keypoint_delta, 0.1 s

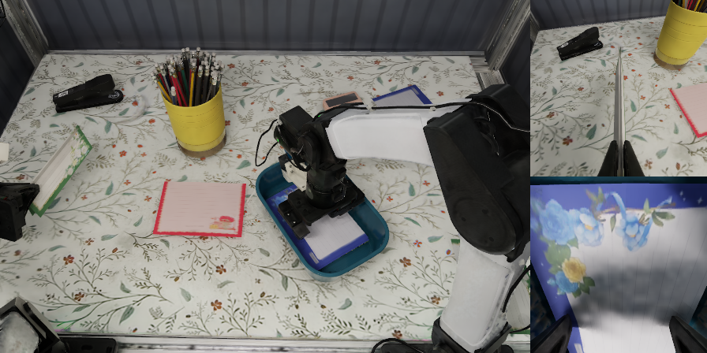R 88 678 375, 2 100 -2, 85 0 53, 88. L -392 561 372, 24 50 83, 96 -1 -28, 4. Camera 704, -1 82 58, 100 2 0

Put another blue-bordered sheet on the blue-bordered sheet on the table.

R516511476522499478514497473 L500500500496500501505500498
